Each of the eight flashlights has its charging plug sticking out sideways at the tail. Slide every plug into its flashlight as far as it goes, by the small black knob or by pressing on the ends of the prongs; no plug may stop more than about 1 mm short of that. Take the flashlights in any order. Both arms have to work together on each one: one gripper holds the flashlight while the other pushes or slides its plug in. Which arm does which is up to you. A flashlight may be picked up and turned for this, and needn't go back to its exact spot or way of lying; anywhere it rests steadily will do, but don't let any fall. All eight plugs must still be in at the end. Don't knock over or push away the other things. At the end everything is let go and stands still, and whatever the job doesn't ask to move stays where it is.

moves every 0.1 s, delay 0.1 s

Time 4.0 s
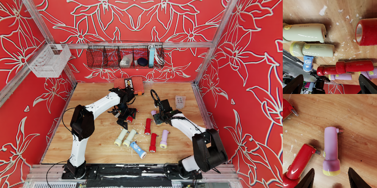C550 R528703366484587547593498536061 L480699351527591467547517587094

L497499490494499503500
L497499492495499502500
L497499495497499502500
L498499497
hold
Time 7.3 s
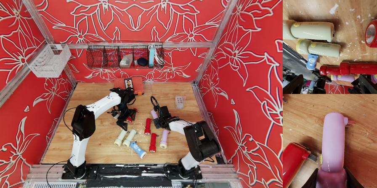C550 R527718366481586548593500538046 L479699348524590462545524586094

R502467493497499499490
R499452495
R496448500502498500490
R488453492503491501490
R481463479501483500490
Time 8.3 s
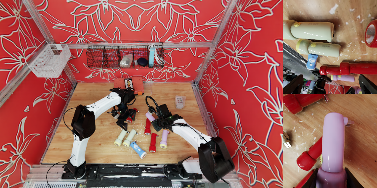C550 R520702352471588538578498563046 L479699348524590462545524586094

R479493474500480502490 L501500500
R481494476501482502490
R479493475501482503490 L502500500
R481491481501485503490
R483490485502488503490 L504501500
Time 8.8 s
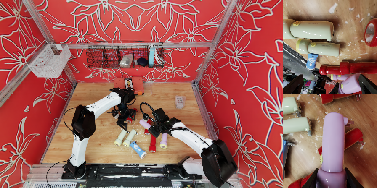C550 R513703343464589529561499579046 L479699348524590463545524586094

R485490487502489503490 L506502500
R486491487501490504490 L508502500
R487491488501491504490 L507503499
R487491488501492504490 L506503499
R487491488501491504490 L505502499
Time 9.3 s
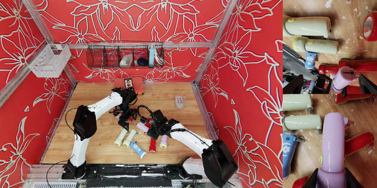C550 R510704339461589525553499585046 L482698349524590463546522586094

R488490491502493504490 L504502500
R489489493502494504490 L503502499
R489489493502494504490 L503502498
R490488495502495504490 L502502498
R491489496502496504490 L501502498
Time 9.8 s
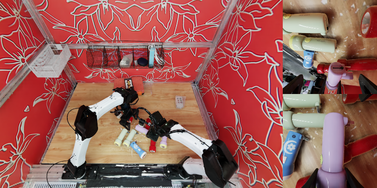C550 R509705336460589522548499588046 L484698349525590464546522586094

R492489497501497504490 L499502497
R492489497501497504490 L498503497
R492488497501498504490 L498502497
R492489497501498504490 L498502497
R493489498501498504490 L499502497
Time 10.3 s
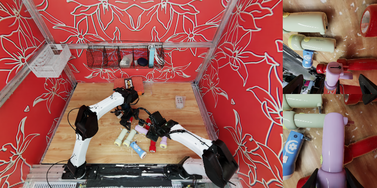C550 R508704336459589522546499589046 L484699349524590464546522586094

R495491499501499503490 L499501498
R497494501
R498496501
R498496502
R498497502
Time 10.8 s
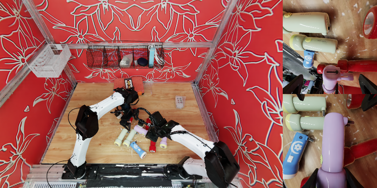C550 R507702335457587522545500589046 L484699349524590463545524586094

R499497502
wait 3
L506504497500502499500
L511507494
L514510492501503499500
L513509494501503499500
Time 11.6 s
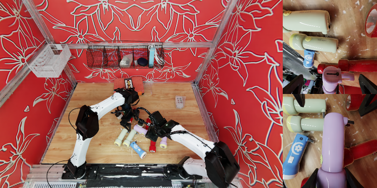C550 R507702335456587522545500589046 L485700348524589462546524585094

L511510495
L508510498501501499500
L508510498
L509510497501501498500
L509511497
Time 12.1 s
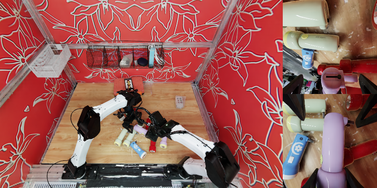C550 R507702335456587522545500589046 L488702345523589462548524584094

L508511497
L506510498
L505508499
L504506500
L503504501
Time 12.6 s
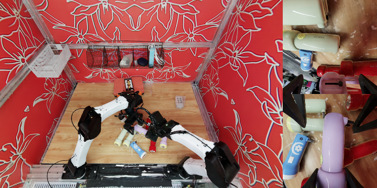C550 R507702335456587522545500589046 L489704344523589461549524584094

L503504501
L502504500
L502504500
L502504500
L502502500
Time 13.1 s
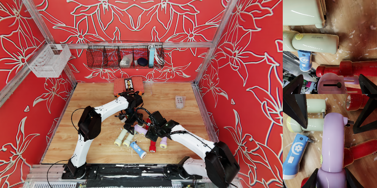C550 R507702335456587522545500589046 L490705344524589462549523584094

hold
hold
hold
hold
hold
L499500500500500500460
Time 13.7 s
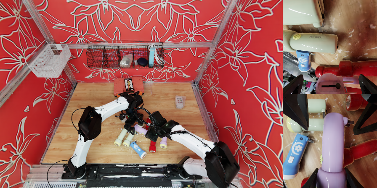C550 R507702335456587522545500589046 L491705344524589462549522584094

L499500500500500500460
L500500500500500500460
L499499499500501501463
L498499499499500501472
L499499501500500500482
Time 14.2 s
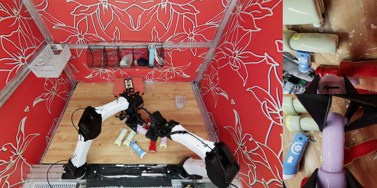C550 R507702335457587522546500589046 L491705344524589462549522584038

L499499501500500500482
L499499501500500500482
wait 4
L500499500500501500528
L500499500500501500528
L500499500500500500521
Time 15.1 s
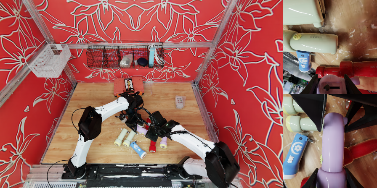C550 R507702335457587523546500589046 L490705344524589462549523584053

L501499501
L502499502
L502499502
R500501501 L495491507501499500500
R501501501500501500490 L489485512501497501500
R508500511500508500490 L475482513500496501500
R515499520500514500490 L462483512500496502500
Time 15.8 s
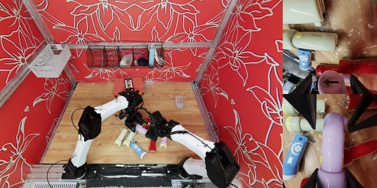C550 R507701336456587523546499589046 L490703346525589462548523585064

R514500519499514499490 L466487506
R519500526500519499490 L475487499
R523500531500522499490 L485487496
R530502538500528499490 L491489493
R532502541500530498490 L493491495
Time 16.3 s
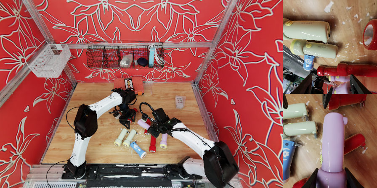C550 R513701344461587530561500579046 L481701350525589462544525586064

R531504541500530499490 L494492496
R531504541500531499490 L494492496
R531505539500530499490 L494492496
R529505537501529499490 L495492496
R524513528501522499490 L496491497
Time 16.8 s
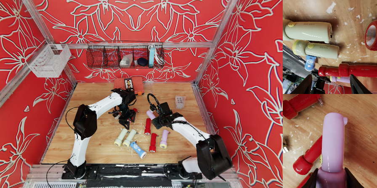C550 R523702358473587541585501553046 L480701349524589461545525586064

R518521520501517499490 L498494499
R513533512501511498490 L498498499
R510544505500508498490 L499502499
R510545501499506498490 L499503499
R509536501500505498490 L498501500500501501500
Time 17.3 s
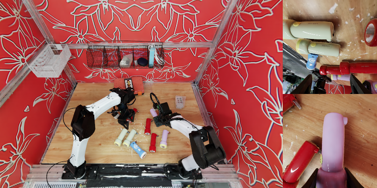C550 R526709364479587545591501541046 L479699348524590463545523586064

R507524504503504499490 L496500502501502501500
R507514505503504499490 L492498503502504501500
R508510503502504499490 L489497503504506502500
R509508500500504498516 L487496503505507502527
R509509498499504498516 L486495503506507502527
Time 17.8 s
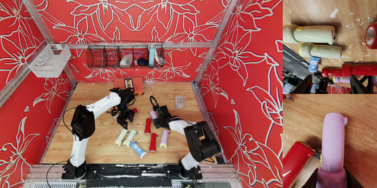C550 R526718365478586546591501541046 L477699348521591463549523584070

R510498496498504497513 L487495501505507503514
R510487494497504497500 L488496500505507503500
R510472493497503497500 L490497499505507503500
R508458496498503498500 L492498497505507503500
R507460496499503498500 L495498497504505502500
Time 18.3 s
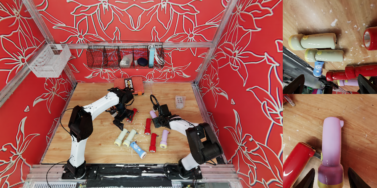C550 R526712366479586547592501540060 L473698348515593467555520581090

R503476481497501497500 L498498495505506502500
R499493466495498497500 L501499491505507502500
R493503454494496497500 L504499490505507502500
R487507449495494497500 L506499492506506501500
R487510448496494497500 L507500494506505500500
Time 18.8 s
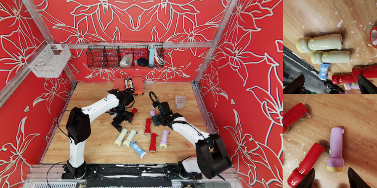C550 R523701361476583549590501543060 L471697344509595469560520578090

R493510460496497497500 L506501497505503500500
R495510462497498497500 L507501497505503500500
R493509462498498497500 L509502496505503500500
R489510455499496497500 L510502493506504500500
R495509464499498497500 L510501495505503500500
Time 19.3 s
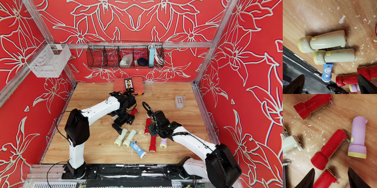C550 R514701346470583547585501553060 L472698340506596471564518574090

R496509466499499497500 L510500494505502500500
R496510465499499497500 L511501494505502500500
R492510458499497497500 L512502491506502500500
R498509467499499497500 L511501493505501500500
R499509469500500496500 L512501493505501500500
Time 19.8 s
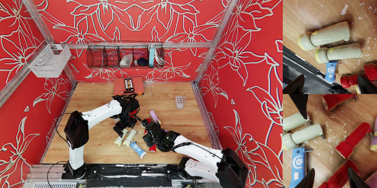C550 R506701331463582544578502562060 L475698335502597474569517571090

R498510468500500496500 L513501493506501500500
R495510464501498496500 L514502491506501500500
R500509472501500496500 L513502492505501499500
R503508479501502496500 L512501495505500499500
R505508484502503496500 L510501497504500499500
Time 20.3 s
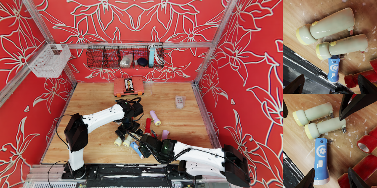C550 R499702317458581541573503569060 L478699330500597477571516568090

R505508485502503496500 L510501497504500499500
R506509489502503495500 L509501497504500499500
R508509492502503495500 L508501498504499499500
R509509495502503495500 L508500500504499499500
R508507495502502495500 L508500500503499499500
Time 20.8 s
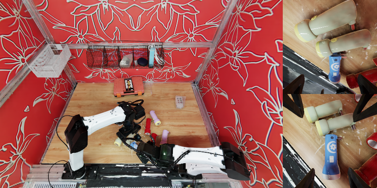C550 R496702311456580540571504570060 L479699327498598479573516567090

R508508496502502495500 L507500501503499499500
R508508496502502495500 L508500501503499498500
R507507496502502495500 L508500501503499498500
R508506498502502495500 L507500501503499498500
R509506501503502495500 L506500501503499499500
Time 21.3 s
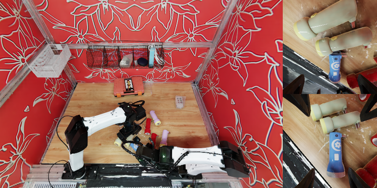C550 R495703308456581540571504571060 L480699326498598480573515567090

R509504503503503496500 L506500502503499499500
R509504503503502496500 L506500503502499498500
R509504503502502496500 L506500503502499498500
R509504503502502496500 L506500503502499498500
R508504502502502496500 L505500503
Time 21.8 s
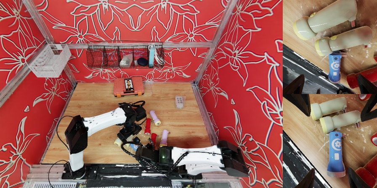C550 R495703308457581541571502570060 L480699326498598481573515567090

R507504501502501497500 L504500502
R505503501 L503500501
R503503501
R502502500
R502502500
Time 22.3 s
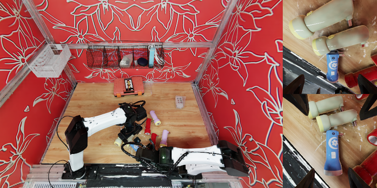C550 R497703308460581543572499569060 L482700326499598482573513568090

hold
hold
hold
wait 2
R500509500
R501520500
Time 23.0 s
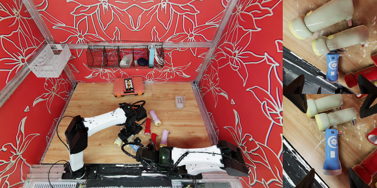C550 R497704308460581543572499569060 L482700326499598482573513568090

R500533500
R496539501
R491529501500499504500
R486516501500499506500
R483506502500499508500
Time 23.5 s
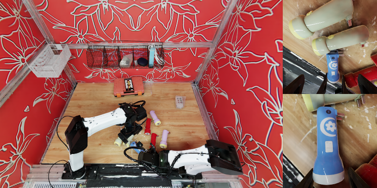C550 R502719308465584542572495569060 L482700326499598482573513568090

R485501502500499507500
R490501501500499505500
R492499500500499504500
R493499500
R495500500499500501469
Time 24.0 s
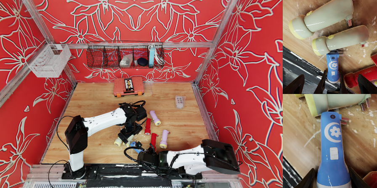C550 R499720308461581543572498570060 L482700326499598482573513568090

R496500500499499501469
R496500500499499501482
R497500499499500501483
R498500499499500501483
R499488499
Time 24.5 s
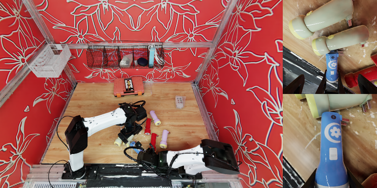C550 R498720308460581543572499570047 L482700326499598482573513568090

R499477499
R499476499
R497471501
R499474501
R501476500
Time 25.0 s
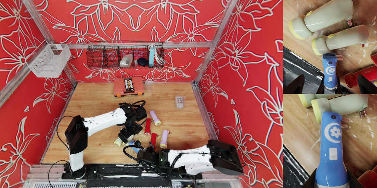C550 R497715308459581542571500570047 L482700326499598482573513568090

R500476501
R501479501
R501481500
R500482500
R499483501
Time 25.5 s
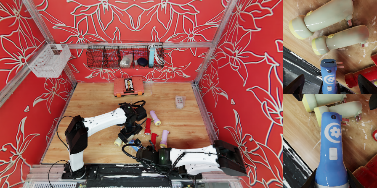C550 R498709308460582541571499571047 L482700326499598482573513568090

R498482501
R498482501
R497483501
R497485501501501503490
R498488501
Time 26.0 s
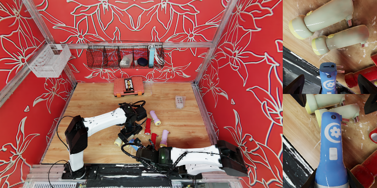C550 R498706308461583541571498571047 L482700326499598482573513568090

R498488501501501502490
R497488501501501503490
R496488501501501503490
R497490501501502503490
R498494501
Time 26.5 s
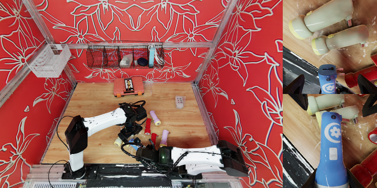C550 R498705308461582541571498571047 L482700326499598482573513568090

R500498502
hold
hold
hold
hold
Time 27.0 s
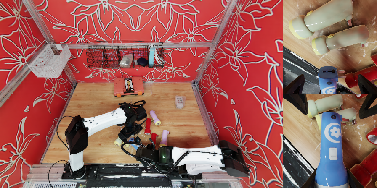C550 R497703308460582542572499569047 L482700326499598482573513568090

hold
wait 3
L501504498
L502507496500499501500
L503510494
L503510495
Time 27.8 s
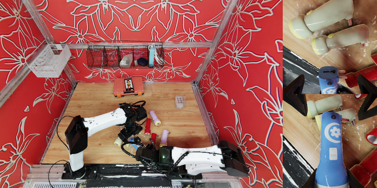C550 R497703309461581543572499569047 L482700326499598482573513567090

L502513496
L500515497
L500517496
L500516496
L501515497
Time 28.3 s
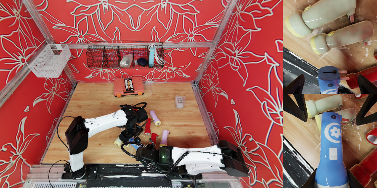C550 R497703309461582543572499569047 L483701324499598482573513567090

L500514498
L500512499
L499511499
L499510498
L498510498
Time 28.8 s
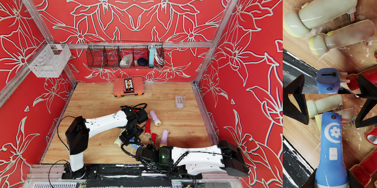C550 R497703309461582543572499569047 L483703324500598483573512567090

L498510498
L499508498
L500505500
L500504500
L499504500
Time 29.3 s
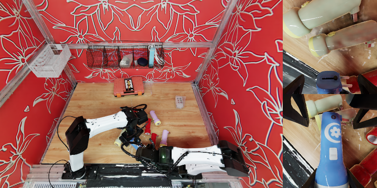C550 R497703309461582543572499569047 L483704324500598483572512568090

L499503500
L499503500
L499502500
L499502500
hold
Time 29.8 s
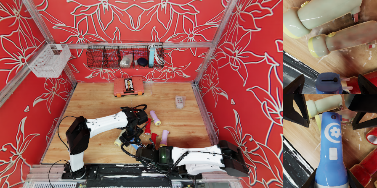C550 R497703309461582543572499569047 L483705324499598482572513568090

hold
hold
L500500500499500500460
L500500500499500500460
L500500500499500500460
L499499499499500500466
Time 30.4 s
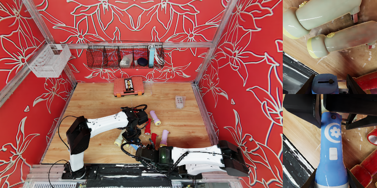C550 R497703308460581542572499569047 L483705324499598482572513568048

L501499500500500500475
L502499501500500499480
L502499501500500499480
L502499501500500499480
L502499501
L502499501
L502499501
L502499501
L502499501
L502499501
L502499501
L502499501
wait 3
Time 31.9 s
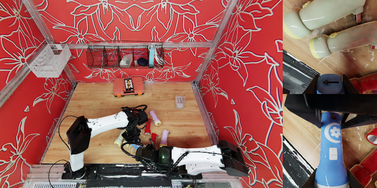C550 R497703309461581543573499569047 L482705323498598481572515568039

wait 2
L501499501501500499526
L501499501501500499526
L501499501501500500520
L497500498
L496500497
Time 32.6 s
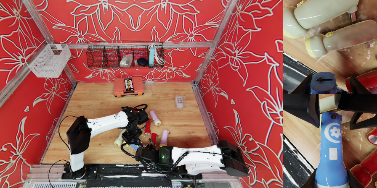C550 R497703308460582542571499570047 L484705324500598482572512568063

L495501497
R502501499 L493492502
R502503497 L490482507499500501500
R504518495 L491477511502503500500
R506533493 L492477514504505500500
R508539493 L494481512505506500500
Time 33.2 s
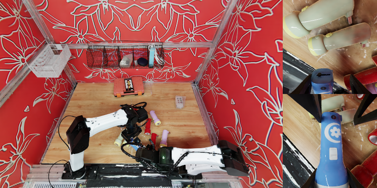C550 R497703308459581542572500570047 L483702326500598482572513568063

R506542495 L497482515508509500528
R501538500 L498484517510512500528
R498528502501501502490 L499485520512514501515
R499517502502501503490 L500486521513514501500
R498505502502501503490 L501487522514515502500
